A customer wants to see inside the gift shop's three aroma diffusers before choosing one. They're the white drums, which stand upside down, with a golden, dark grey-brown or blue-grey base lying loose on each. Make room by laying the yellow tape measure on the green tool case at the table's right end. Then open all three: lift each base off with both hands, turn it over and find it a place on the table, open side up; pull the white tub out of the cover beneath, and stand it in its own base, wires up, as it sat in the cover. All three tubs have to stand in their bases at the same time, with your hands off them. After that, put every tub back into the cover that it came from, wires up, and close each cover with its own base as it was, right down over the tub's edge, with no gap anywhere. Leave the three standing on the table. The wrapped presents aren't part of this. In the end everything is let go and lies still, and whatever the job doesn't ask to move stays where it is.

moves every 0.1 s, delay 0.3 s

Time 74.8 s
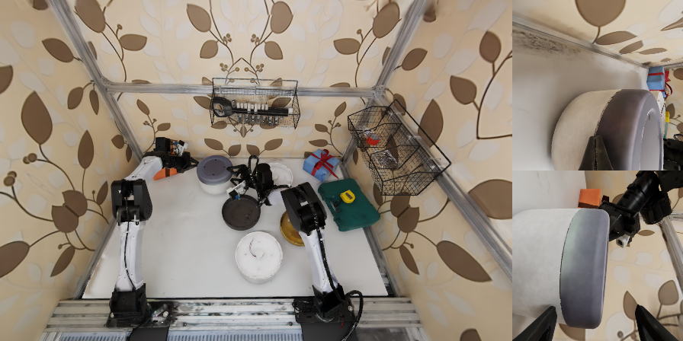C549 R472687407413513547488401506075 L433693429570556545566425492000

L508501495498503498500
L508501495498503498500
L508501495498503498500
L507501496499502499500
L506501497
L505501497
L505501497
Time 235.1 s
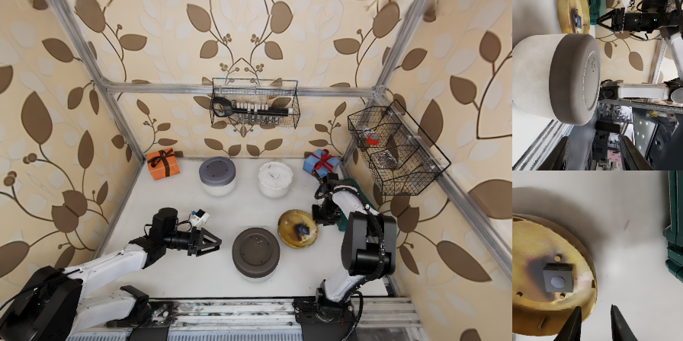C549 R570701353502600503600498491028 L472677320597524499524403497047

R499520497499500500500
R499515498
R499511497
R499509495
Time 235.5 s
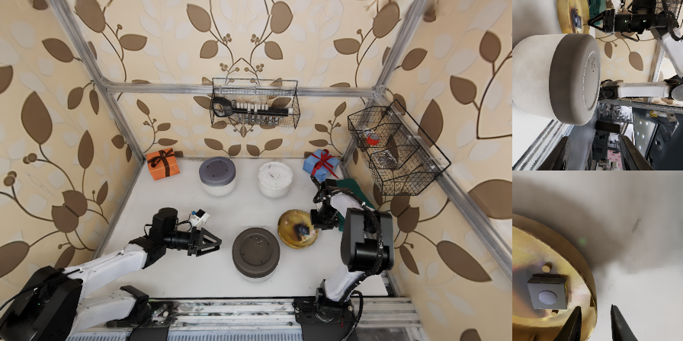C549 R570708351501600502600499491028 L472677320597524499524403497047

R499507495
R499507495
R499506495
R499506495
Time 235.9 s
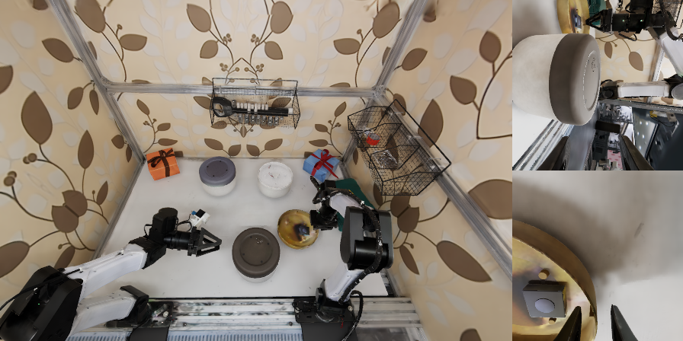C549 R570710352502600502600499491028 L472677320597524499524403497047

R499505496
R500503498
hold
hold
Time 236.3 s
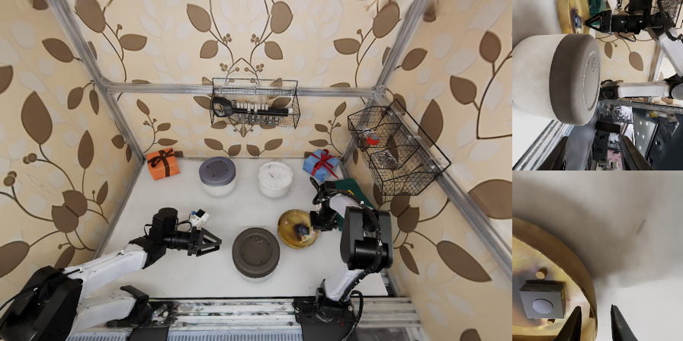C549 R570711351501600501600499491028 L472677320597525499524403497047

hold
hold
R500500499499500500472 L504496509505500499500
R500500499499500500472 L508493518511499499500
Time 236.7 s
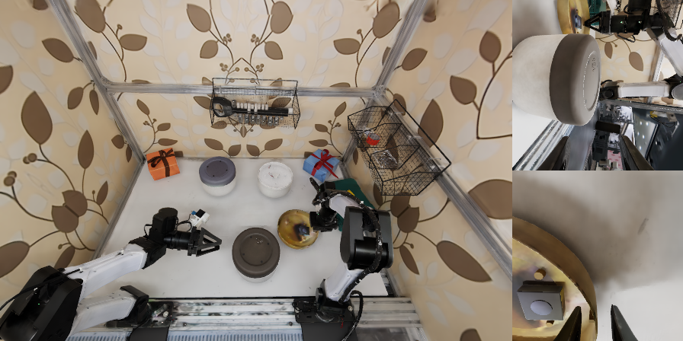C549 R570712351501600501600499491028 L472677320597525499525403497047

R500495495497500500490 L518484538521499499507
R500489490495500499494 L527474554529499498507
R500474489495500499494 L534468564534500497509
R499460487494500500494 L535468567536500497506
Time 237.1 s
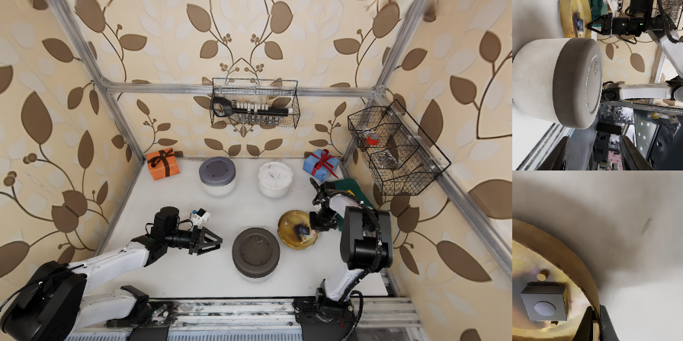C549 R569712351500600501600500491007 L473678323597526500526403495048

R498443502502500501494 L535469566535499498509
R496431517511500502494 L535470565535499499506
R490424550530499505494 L535470565534499499509
R483423575545497509494 L535471565534499499507
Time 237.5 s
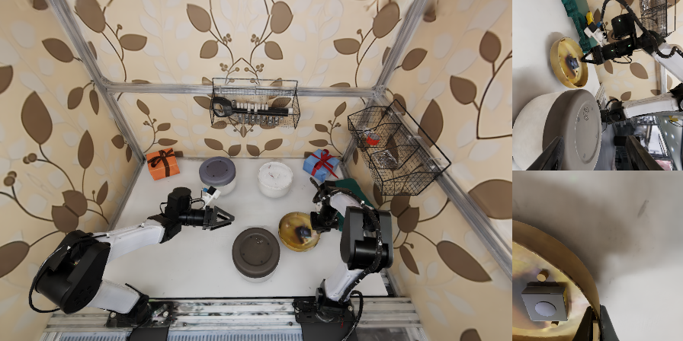C549 R570708348501600495600498491007 L482670343597524507525409468060

R478424587553494511494 L534473565532498499509
R475420595558491511494 L535473564532498499506
R473414596560489510494 L533475559528498499508
R472407595561487509494 L530476553525498499505
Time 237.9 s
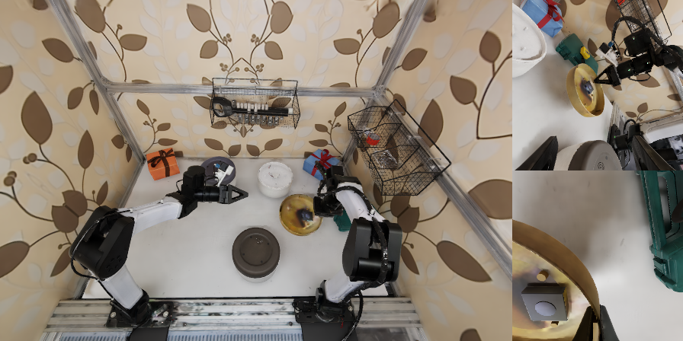C549 R569690360499598519600503492007 L493662365597521514525423441071

R473412584556486508494 L522484537518498500500
R475418573551486507494 L515490525511499500500
R480438553538489505494 L508497511505500500500
R483458537526491504494 L505500505
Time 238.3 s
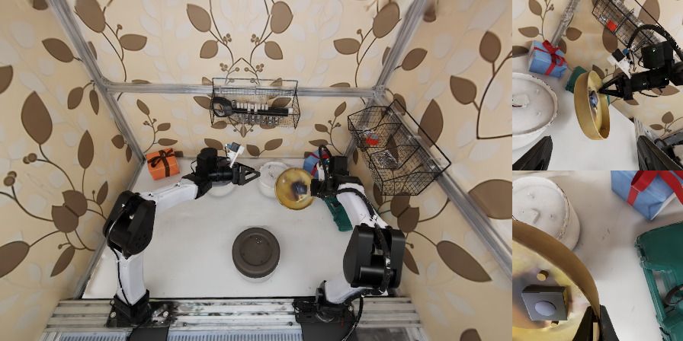C549 R564676383488580559599513502007 L503653384597514521525443422080

R486470523517494503494 L503502502
R488473515514495502494 L503502501
R489471512513496502494 L503502501
R489470511513496502494 L503502501
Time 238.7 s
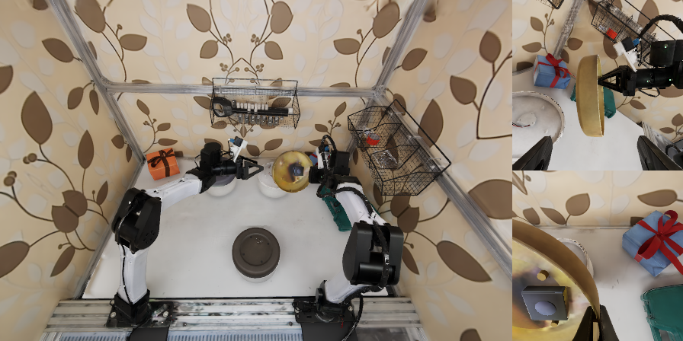C549 R561666396481561577598515513006 L506651389597513522526448419080

R490470511513496502494 L503502501
R490470511512496502494 L502500500
R491472510511497502494 L501499500
R494476508509498501494 L501498500
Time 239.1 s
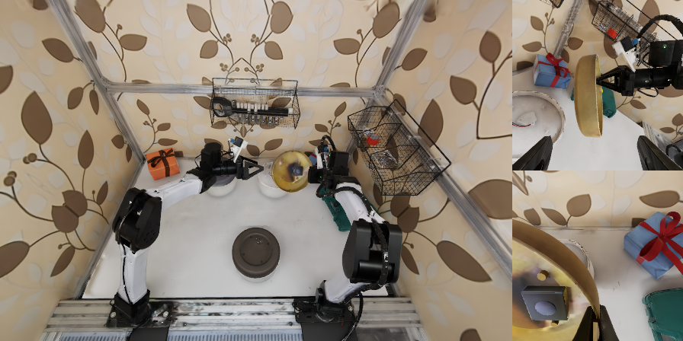C549 R560666397480561577598515514006 L506652389597513522526448419080

R498479506508499501494
R501482504506500500494
R502486502504501500494
R502489501
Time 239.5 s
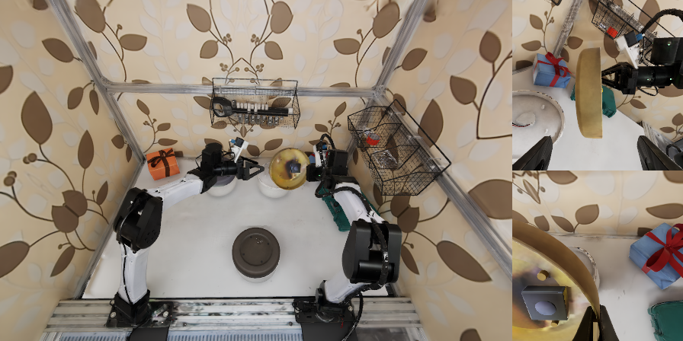C549 R557663399476556580597516518006 L506652389597513522526448419080

R502492501
R502495501
R502498500
R502501500
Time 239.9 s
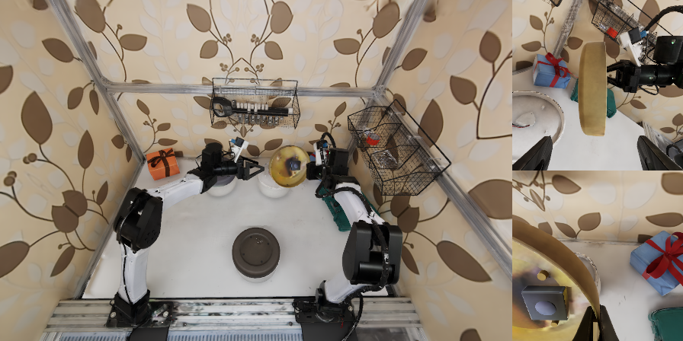C549 R557660400476553582597515519006 L506652389597513522526448419080

R502502500
R502502500
R502502499
R502502500
R501502500
R501501499
hold
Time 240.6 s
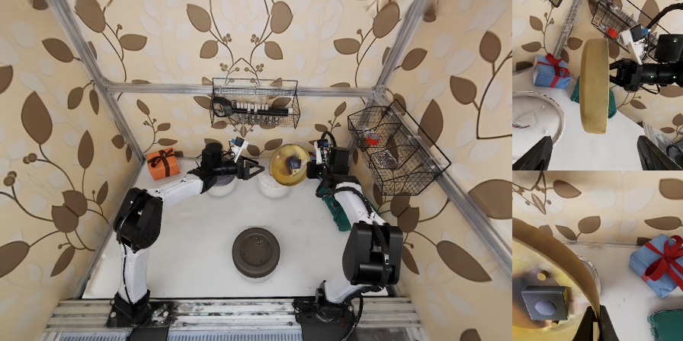C549 R557659400476552582597515519006 L506652389597513522526448418080

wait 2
L503501502
L508502503
L517505506
L525509507500500500500
L529510508
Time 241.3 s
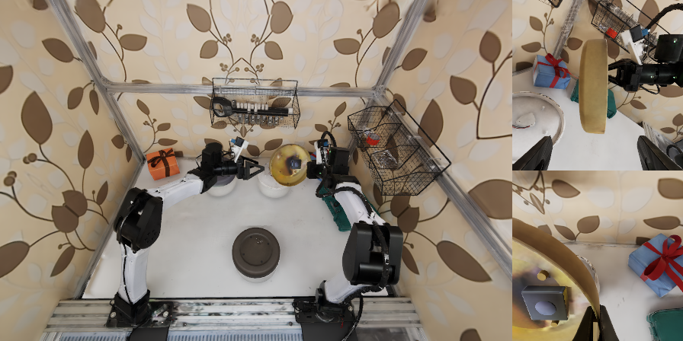C549 R558659400477552582597515518006 L507652389597513522525448418080

L528509507
L524505506499499500495
L519503506498499500495
L513502505498499500492
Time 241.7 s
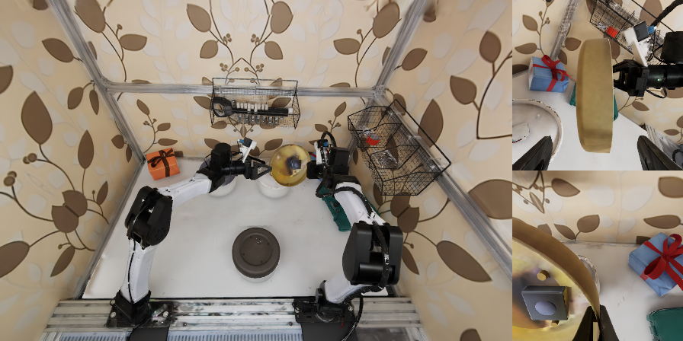C549 R558659400477552582597515518006 L515654391597512521524450417080

L508504504497500501494
L503506502496500501500
L501506501496499501500
L500506500496499501500
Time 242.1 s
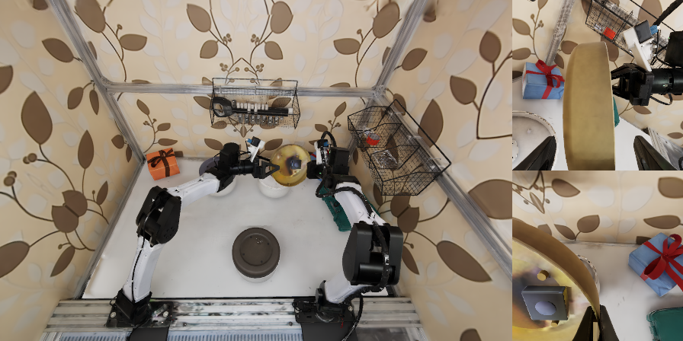C549 R558659400477552582597515518006 L522654392597510520523452415072

L500506500496499501500
L500506500496500501500
L499506500496500501500
L499506500496500501500
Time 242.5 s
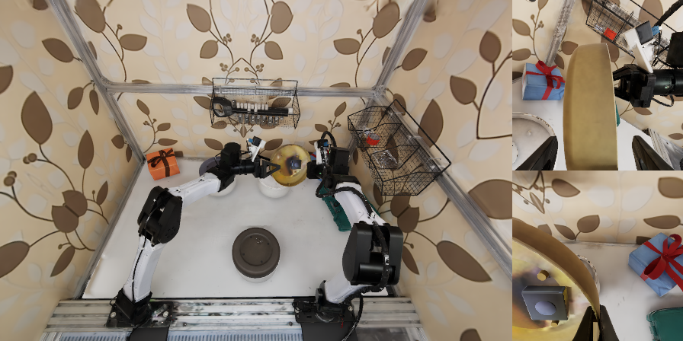C549 R558659400477552582597515518006 L523654393597510521523452415070

L499506500497500501500
L499505500
L499504501
L499504501
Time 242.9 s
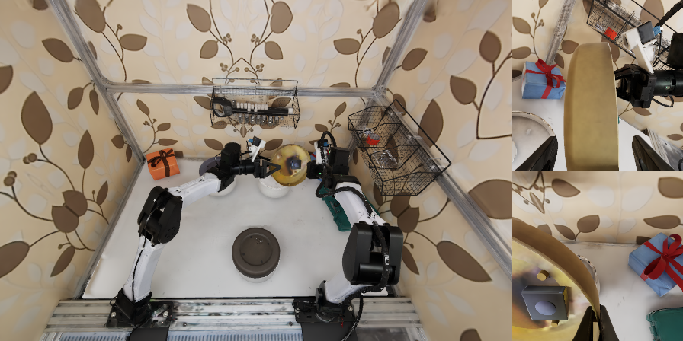C549 R558659400477552582597515518006 L523654393597510521523450416070

L500503501
hold
hold
hold
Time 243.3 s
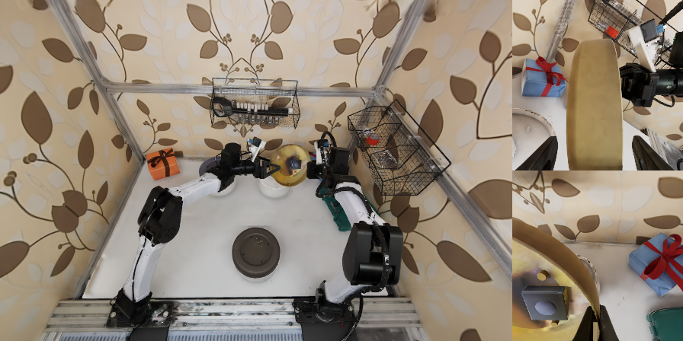C549 R558659400477552582597515518006 L523655393597511521524449417070

hold
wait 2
L500499500500500500460
L500498500501500500460
L500498500501500500469
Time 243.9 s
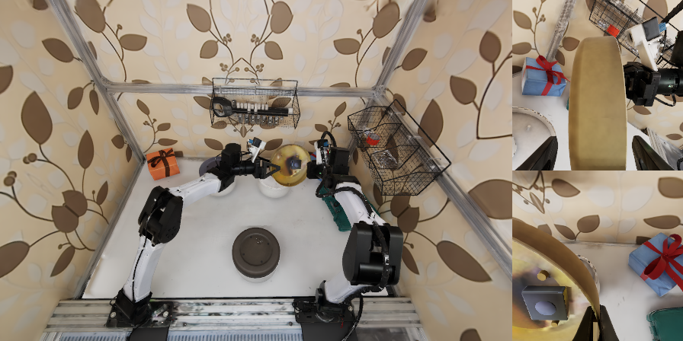C549 R558659400477552582597515518006 L523655393597512521524449417070

L500499500501500500485
L500499500500500500485
L500498500501500500485
R500500501500500500520
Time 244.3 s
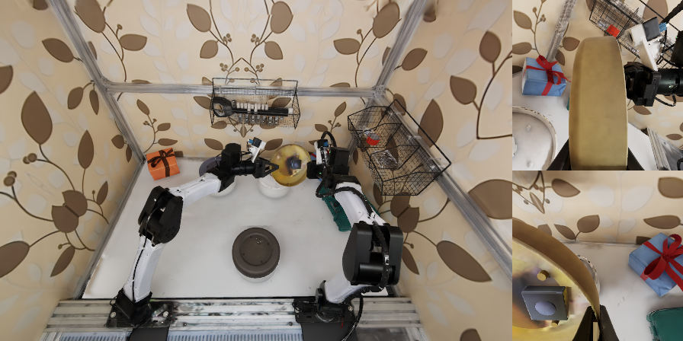C549 R558659400477552582597515518006 L523655393597512521524449417035

R500501500500500500520
R500501500500500500516
R500506499 L500492500503500499490
R500511499497500500500 L500487499504500497490
R500512499496500500500 L500486499504500497490
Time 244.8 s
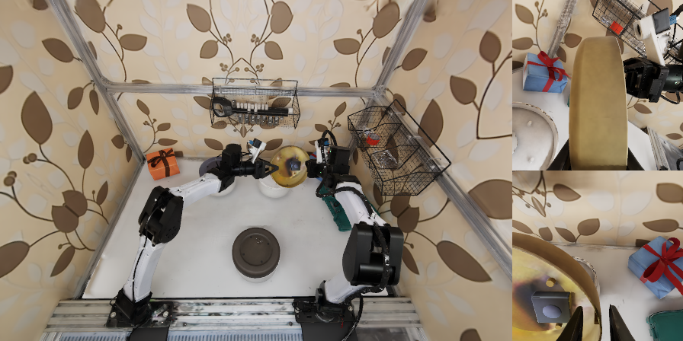C549 R558657400477550583597515518025 L523658393597514521525447419035

R501509487495499500500 L500486499504500497490
R503506476494498500500 L500487499504500497490
R507496466495499500500 L499488499503500498490
R511486461498500499500 L499490499
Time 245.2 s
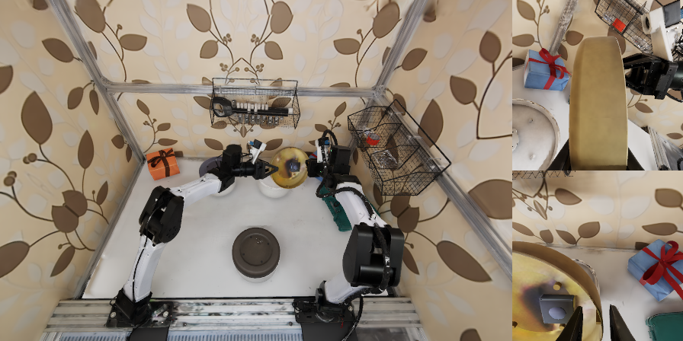C549 R557656400477549584597515519025 L523659393597515521526447419035

R509491471 L498492501513500501490
R503503482497499499500 L497492504524500504490
R499517491494499500500 L495491508542499508490
R499523494493499500500 L493491512554498512490
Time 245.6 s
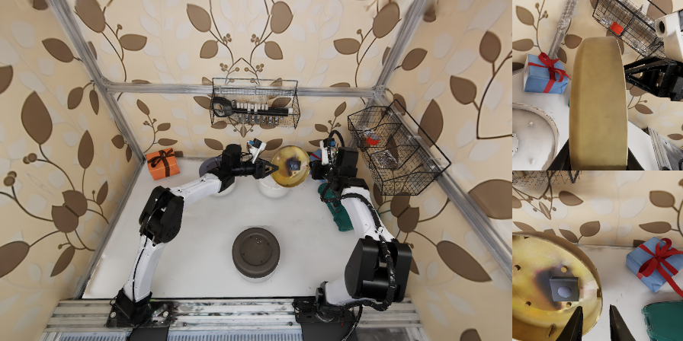C549 R559652394476549584597515519025 L523657393597513521525448418035

R500521495493499500500 L491492514563497515490
R500519496494499500500 L490494515566497517490
R500516497495499500500 L488498516567496518490
R501512498496500500500 L487502517567496520490
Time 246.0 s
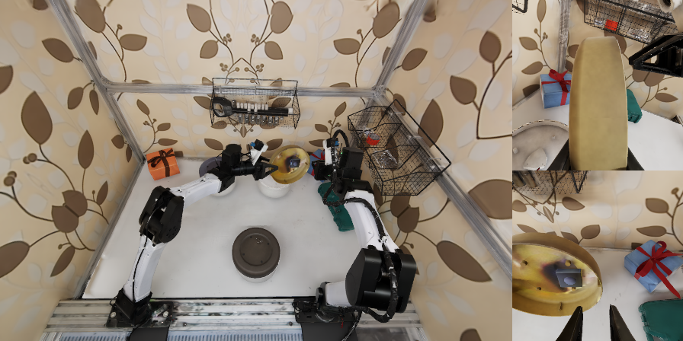C549 R560648390476548585597514519025 L522657395596513525527484405035

R501508500 L486507518566495522490
R501503500 L486509519566495523490
R492509517494495510496 L486516520565495524490
R483516534488489520500 L487523520564494526490
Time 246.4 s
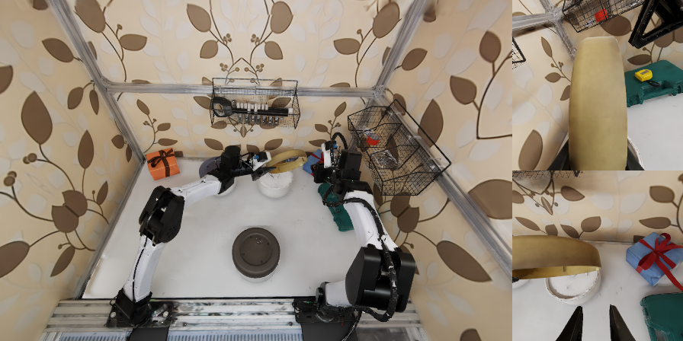C549 R560652389476551582597515519025 L520658399593511534525548416035

R479526555482486530491 L488535520559494526490
R477528562478485536493 L489548520553493527490
R479528562476486540490 L492558516533495520490
R481527560474487542493 L494561511515496513490
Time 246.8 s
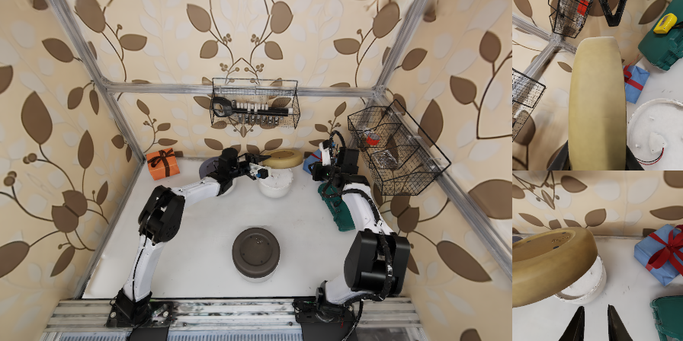C549 R558658396466556576594526522020 L517659403590507543510593464035

R486524549477489538494 L495551507503498508490
R489523538479491534500 L496538505498498504490
R492513521486494524495 L496525504497498502490
R495503514493496515500 L496519504497498501490
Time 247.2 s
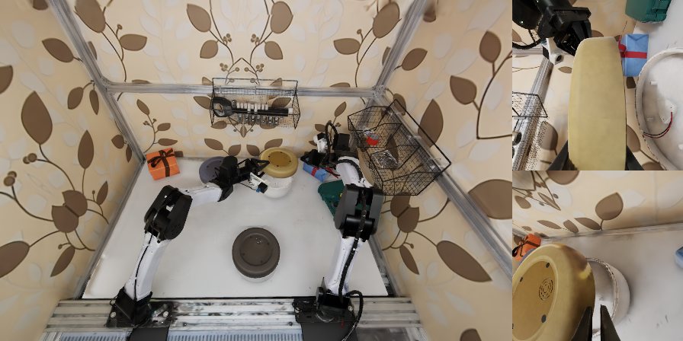C549 R555672421438555556576562522007 L516671406587507548493600497035

R495494503496498509500 L496520503496499501490
R496489501499498505500 L496522503495499502490
R496492498499499504500 L496523503495499502490
R497494499499499503500 L496523503495499502490
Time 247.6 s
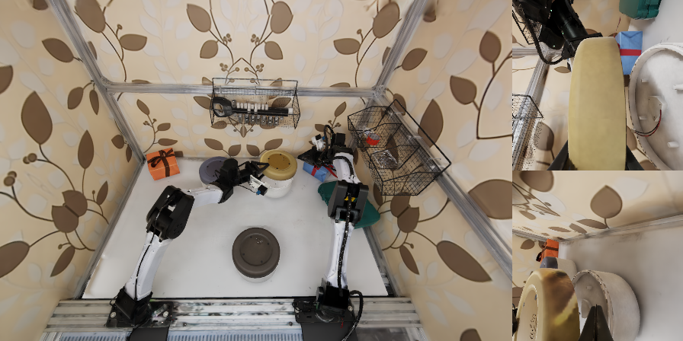C549 R554681431426548547561578516000 L516673406587508549492600499035

R497497499 L496522503495499502490
R497497499 L497518501496499502490
R498497500 L499510500497499501490
R498498501
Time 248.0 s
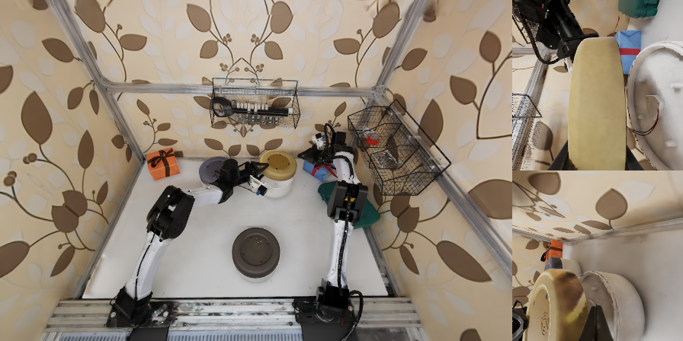C549 R554678431424546546558580516000 L515675407587508549491600498035

L501497500
L501497499
R499503500 L501497499
L501497499
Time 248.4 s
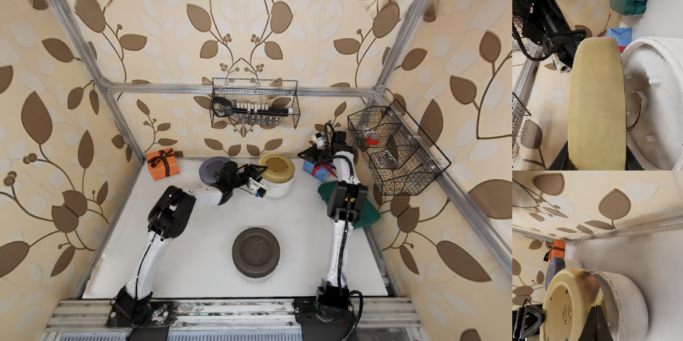C549 R554677431423545546557581516000 L514679407586511550490599496035

L501497499
L501497499
L501497499
L501497500
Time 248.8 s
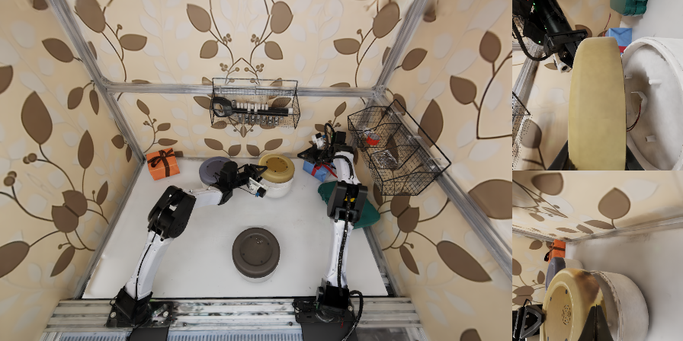C549 R553678431423545545557581516000 L514679407586511550490599495035

L501497500
L500497500
L500496500
L500496500
L500496500
L500496500
L500497500
L500497500
L500497500
R497499500501500499500 L502502501500500501490
R493497499503501499500 L502507502500500503490
R489497495501501499500 L503509503
R485489490501500499500 L504509504
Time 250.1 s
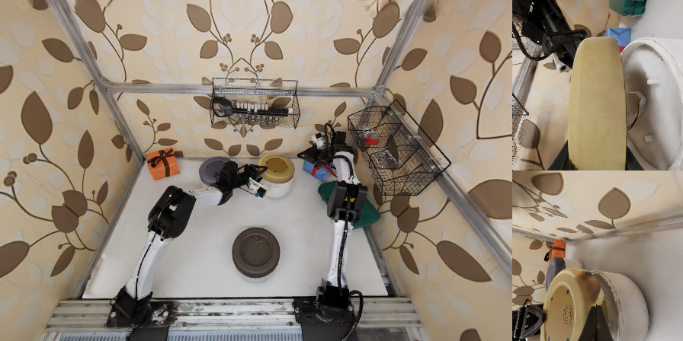C549 R553678431423545545557581516000 L514680407586512550490599494035

R487472496506500498500 L504507504
R490463499508500498500 L503508503
R495464502509500497500 L503511502
R498471502507500498500 L503512502
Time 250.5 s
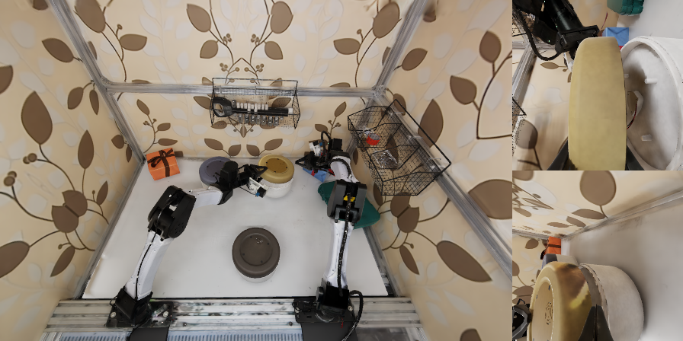C549 R552687428422547542555583509000 L514680407586513550489599493035

R498476501505500498500 L503512502
R497477500505500498500 L503512502
R497477500504500498500 L502511501
R497480500504500498500 L501509500
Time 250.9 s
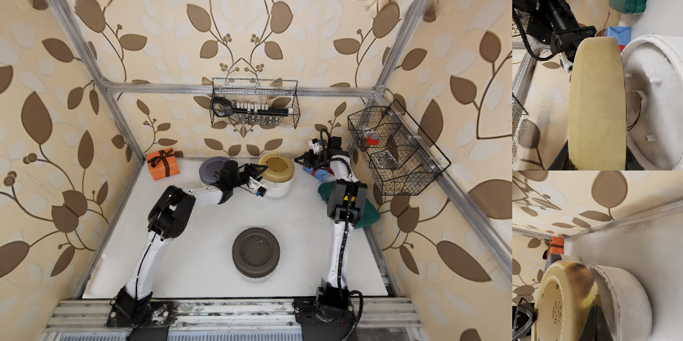C549 R550684428422546543555582512000 L514679408585513550489599494035

R498488500 L501504499
R499498501
R501504501 L501498500
R501505501 L501498500
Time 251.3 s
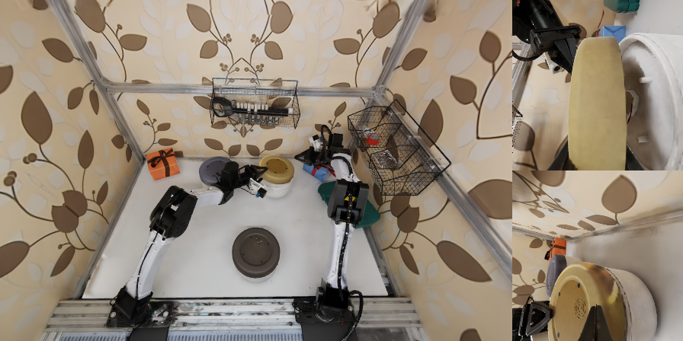C549 R550678428423545545557581516000 L515682408585514550487599494035

R501505501 L501498500
R501506500
R501506500
R501508500
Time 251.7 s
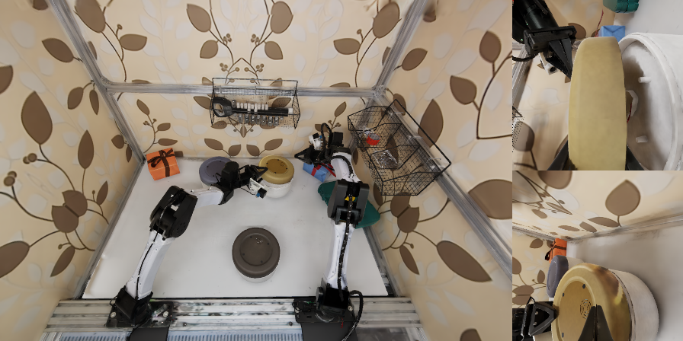C549 R549676428423545546557580517000 L515682408585514550487599494035

R500507500
R501507500
R501507500
R500507500
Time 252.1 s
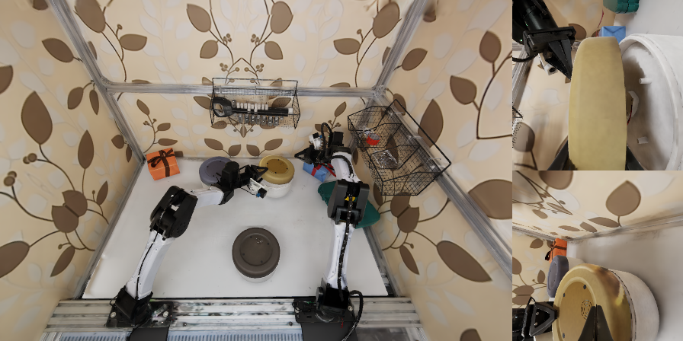C549 R549676428423545546557580517000 L515682408585514550487599494035

R500506500
R500506500
R500504500
R500502500
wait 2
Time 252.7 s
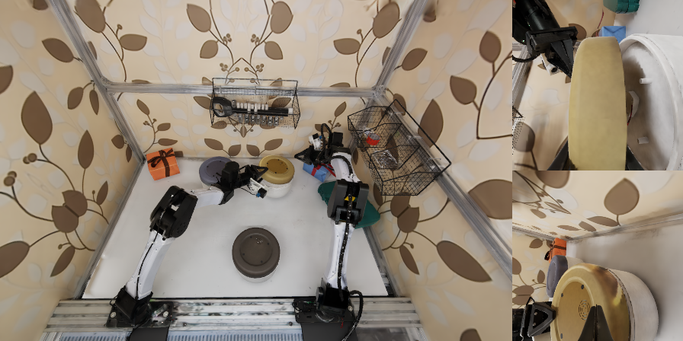C549 R549677428423545546557581516000 L515682408585514550487599494035

R496500500502501500500 L501500499
R491500499503501500500 L502499499
R484499495 L502502499
R478487492505501500500 L501505499
R475474490507500499500 L500507499
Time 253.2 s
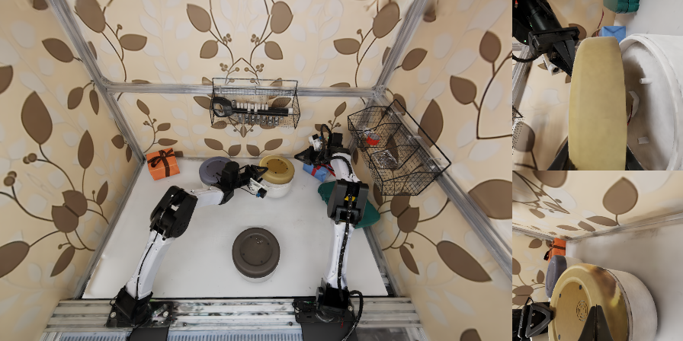C549 R549678429423545546557581516000 L515682408585514550487599494035

R471469486506498500500 L500506498
R471467489505496502500 L499507498
R470469489504494503500 L498510498499500501490
R470472489502493505500 L498512498
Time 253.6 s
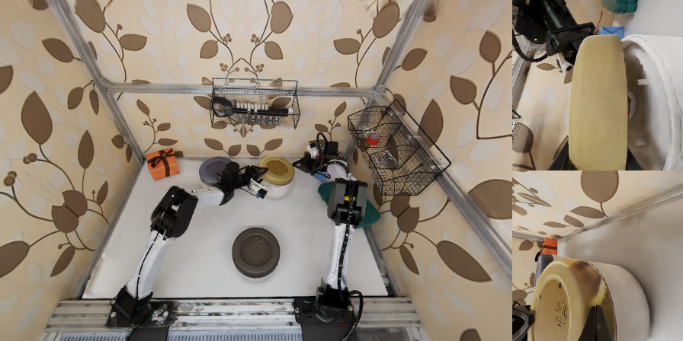C549 R548688426427549547559580510000 L515683408586514550487599494035

R471473488502493505500 L499512497
R471473488502493505500 L499512497
R471473488502493505500 L499512497
R472474488502492505500 L499512497
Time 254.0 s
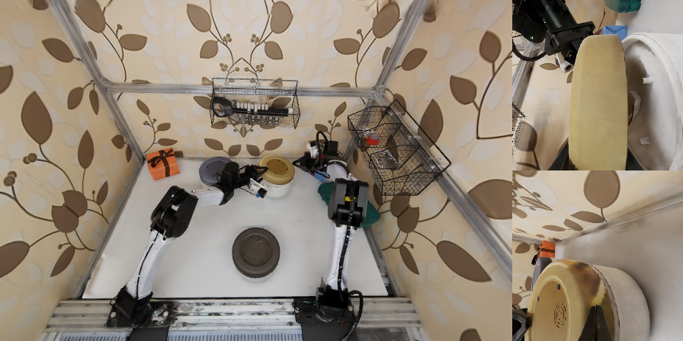C549 R548686426429549550561578510000 L515682409586513550488599496035

R472475488501492505500 L500513496498500502490
R473476488501492506500 L500514496497499502490
R473477488501492506500 L500514496497499502490
R471476487501492506500 L502507496498500500490
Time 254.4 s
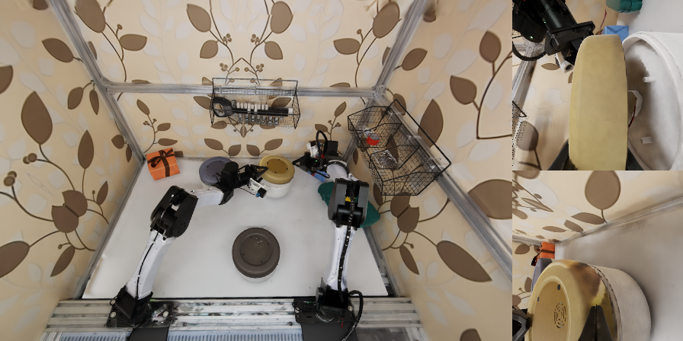C549 R548686426429549551562578510000 L515682409586512550488599496035

R469474486501492506500 L503499497499500499490
R469475486501492505500 L503503497
R469475487501491505500 L502507497
R469477487501491506500 L501509497
R469478487500491506500 L501512496
R469478486500491506500 L500513496
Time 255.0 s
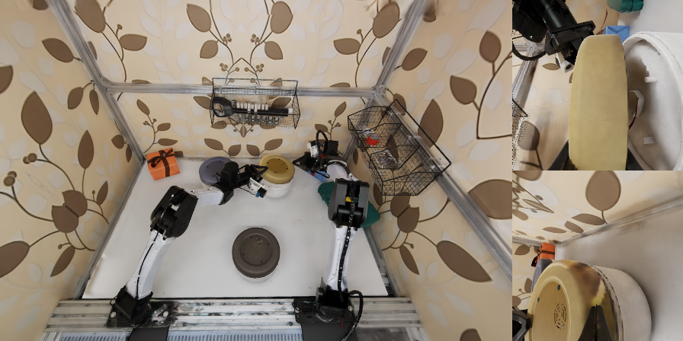C549 R548685426430549552562578510000 L515681409586511550489599497035

R469479486500491506500 L499514495
R469479486500491506500 L500514495
R469479486500491506500 L500514495
R470479486500491506500 L500514495497500501490
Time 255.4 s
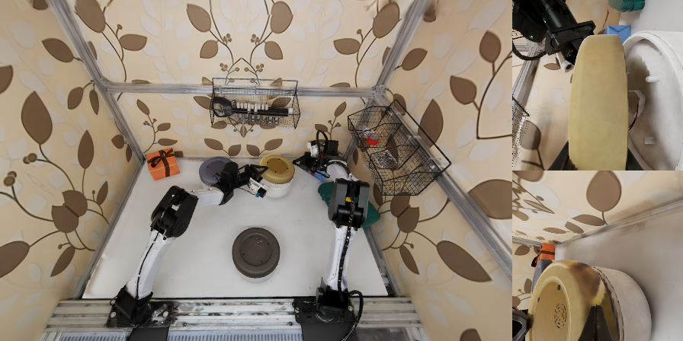C549 R548685426430549552562577511000 L515681409586510550490599498035

R470479486500491506500 L500514495497500501490
R470479486500491506500 L500514495497500501490
R470479486500491506500 L500514495497500501490
R470479486500491506500 L500514495497500501490
R470479486500491506500 L500514495497500501490
R475479486499490506500 L500511495496500501490
R480479487497490507500 L500508495496499501490
R487478490497490507500 L500506495496499500490
R494479495498490507500 L500505496496499501490
R506488504500494504500 L500505495496500501490
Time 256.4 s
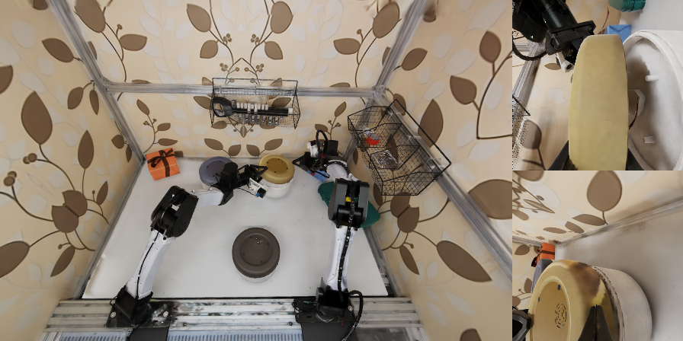C549 R548684426430549552562577511000 L514681409586509550490600499034

R521499511500499501500 L498505496496500501490
R520507507 L497505497496499501490
R520507504 L497505497496499501490
R516505501 L497505497496499501490
